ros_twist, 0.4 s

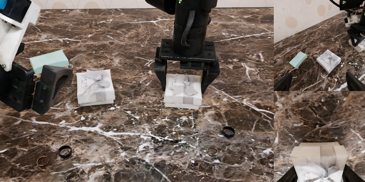R 296 -86 36, 0 -1 -100, -14 -99 1, 74. L 223 162 147, 86 -40 -32, -48 -85 -21, 94. Camera -146 9 397, 76 0 -65, 0 -100 -1

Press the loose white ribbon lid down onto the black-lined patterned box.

right_twist: {linear: {x: 0.001, y: 0.001, z: 0.037}, angular: {x: 0.00, y: -0.01, z: -0.02}}
right_gripper: {position: 0.095}
left_twist: {linear: {x: 0.000, y: -0.001, z: 0.001}, angular: {x: 0.00, y: 0.00, z: 0.00}}
left_gripper: {position: 0.095}
